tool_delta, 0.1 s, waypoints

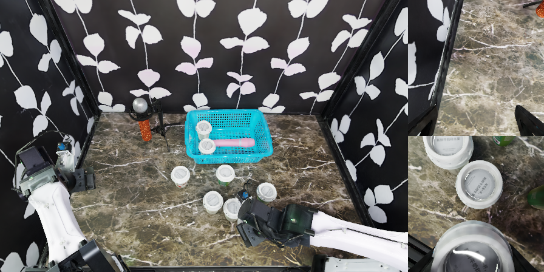R 159 768 266, -22 91 36, 85 0 52, 71. L -389 688 381, -10 82 56, 98 0 18, 93. Camera 879, 2 77 64, 100 -2 0

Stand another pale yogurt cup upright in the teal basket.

R539515448495501507495 L500500500500500501501
